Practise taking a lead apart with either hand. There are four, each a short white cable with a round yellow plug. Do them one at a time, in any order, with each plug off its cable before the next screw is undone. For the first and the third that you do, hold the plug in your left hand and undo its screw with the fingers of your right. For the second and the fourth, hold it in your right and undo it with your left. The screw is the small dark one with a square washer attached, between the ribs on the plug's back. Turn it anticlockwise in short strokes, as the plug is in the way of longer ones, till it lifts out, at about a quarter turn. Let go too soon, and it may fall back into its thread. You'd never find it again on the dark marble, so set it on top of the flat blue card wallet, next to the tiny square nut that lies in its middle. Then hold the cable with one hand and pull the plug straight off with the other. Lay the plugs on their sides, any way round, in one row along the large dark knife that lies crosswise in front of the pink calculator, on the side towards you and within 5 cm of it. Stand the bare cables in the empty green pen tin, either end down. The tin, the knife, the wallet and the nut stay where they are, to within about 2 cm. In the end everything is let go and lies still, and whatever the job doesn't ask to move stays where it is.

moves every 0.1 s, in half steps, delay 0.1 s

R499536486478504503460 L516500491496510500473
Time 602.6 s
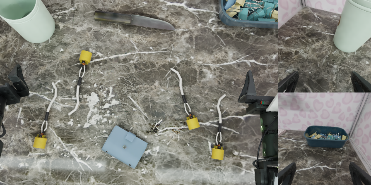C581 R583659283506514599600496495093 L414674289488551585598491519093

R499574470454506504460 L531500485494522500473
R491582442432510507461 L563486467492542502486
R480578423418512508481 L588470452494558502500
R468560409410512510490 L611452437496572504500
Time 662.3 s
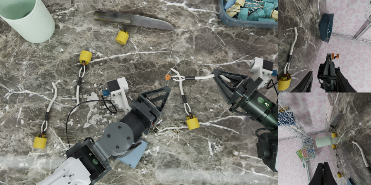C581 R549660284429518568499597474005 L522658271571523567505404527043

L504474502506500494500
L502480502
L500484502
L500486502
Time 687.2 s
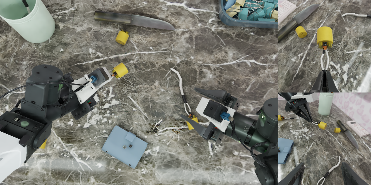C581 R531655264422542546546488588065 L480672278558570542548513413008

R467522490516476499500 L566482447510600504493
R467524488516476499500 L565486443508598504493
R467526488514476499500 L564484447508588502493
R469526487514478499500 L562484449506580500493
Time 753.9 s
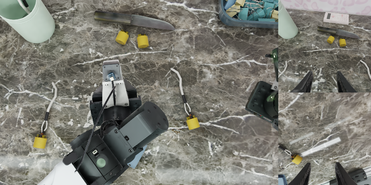C581 R575657261508600505587495451044 L491653275492563577600502509043

R503454522522500501500 L543514476514490499500
R503454526524500501500 L557520471514490501500
R503454526524500499500 L545522472510492504500
R505454526526500499500 L539526470508492506500
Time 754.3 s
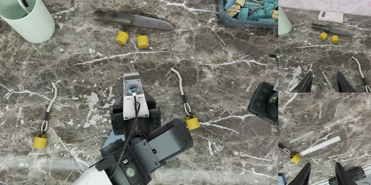C581 R575657260508600505587496452044 L501656271492560580599500510043

R505460524522500499500 L535526470510490508500
R505474520516502499500 L548530466512490507500
R505490514508502498500 L533528468508494510500
R502502506 L529530469508492510500
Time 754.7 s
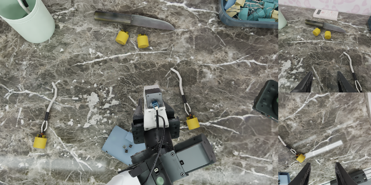C581 R575651262507599514587501451044 L511661266491557582599498512043

R502504504 L529528471511492512500
R500504502 L546534466513492511500
R500504500 L529530469509494514500
R500504500 L524534467509494516500
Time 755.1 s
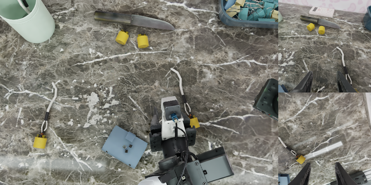C581 R576651263508599515587500451044 L521666262489554583599498514043

R500504500 L525530469511492516500
R498504498 L540534466513494515500
R498504498 L544542458511496518500
R500504498 L534542460511498518500
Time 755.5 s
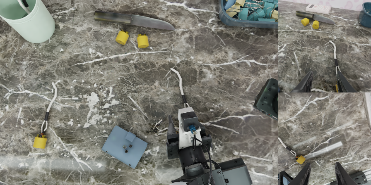C581 R576651263508599515587500451044 L530671258487552585599498517043

R500504500 L521532469511496518500
R500504500 L509522478509496518500
R500504498 L503516484509498518500
L499512486507500518500
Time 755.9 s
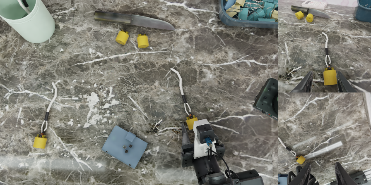C581 R576651263508599514587500451044 L538676253486549586598497518043

L497512488507500516500
L499512488507502516500
L497514488507502516500
L497514488505502516500
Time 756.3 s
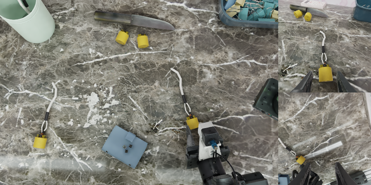C581 R576651263508599514587500451044 L541677252486548586598496518043

L500512490505502514500
L500512490505502514500
L492510490505502516500
L488510491505502518500
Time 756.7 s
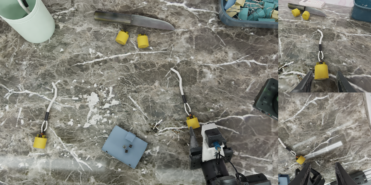C581 R576651263508599514587500451044 L544678252486548587598495518043

L484510493505502518500
L486508495505502518500
L486508495505502516500
L486508495505502516500
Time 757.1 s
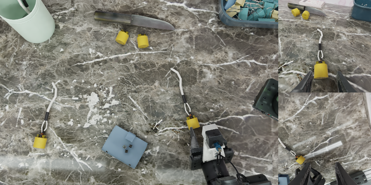C581 R576651263508599514587500451044 L544679251486548587598496518043

L486508495503502514500
L490508494503502512500
L490508496500502508500
L492508498500500506500
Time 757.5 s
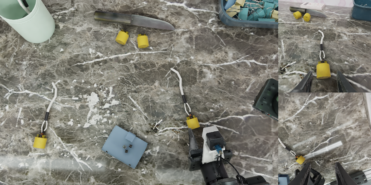C581 R576651263508599514587500451044 L543679251485546588598500517043

L496504500
L502496502
L504494502
L506494502
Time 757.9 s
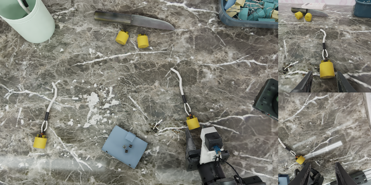C581 R576651263508599514587500451044 L541680250483545588598504517043

L506494502
L504496502
hold
hold
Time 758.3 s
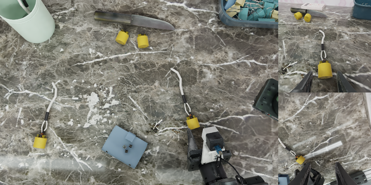C581 R576651263508599514587500451044 L542679251484545588598501517043

hold
hold
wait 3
L500508502500500500506
L500518506500500500506
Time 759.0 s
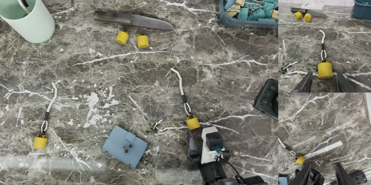C581 R576651263508599514587500451044 L542679251484545588598502517045

L500528508
L499534512
L499534512
L500530510
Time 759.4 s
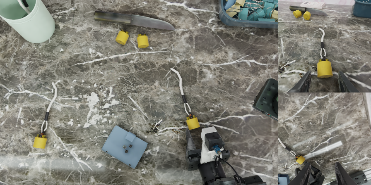C581 R576651263508599514587500451044 L542682251484545588598501517049

L501524512
L499524514
L497524514
L497526516
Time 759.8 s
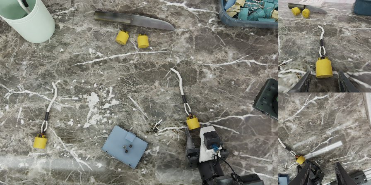C581 R576651263508599514587500451044 L542685251484545588599501517049

L497520512
L498516510
L498510508
L498510506
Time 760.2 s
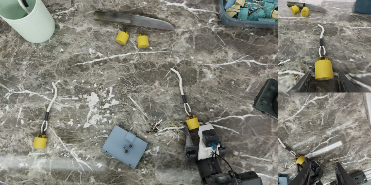C581 R576651263508599514587500451044 L542687252484545588599501517049

L498508506
L496508506
L496508506
L498506504
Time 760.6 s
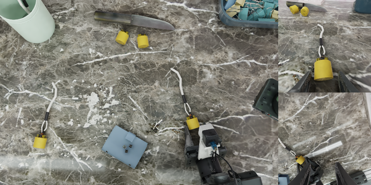C581 R576651263508599514587500451044 L542687253484545588599501517049

hold
hold
hold
hold
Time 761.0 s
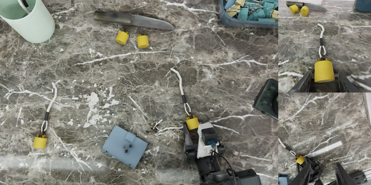C581 R576651263508599514587500451044 L542688253484545588599502517049

R500500500500500500473 L502498500500498500460
R500500500500500500473 L502498500500498500460
R500500500500500500486 L500496498500498500469
L498496498500500498469
